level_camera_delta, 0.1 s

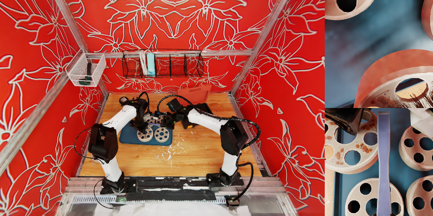R -18 733 459, -63 77 10, 13 -3 99, 12. L -158 765 440, 0 100 1, 83 0 -55, 41. Camera 865, -2 77 64, 100 2 0

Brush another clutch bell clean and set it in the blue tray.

R485507487494499478488 L500500500500500500480
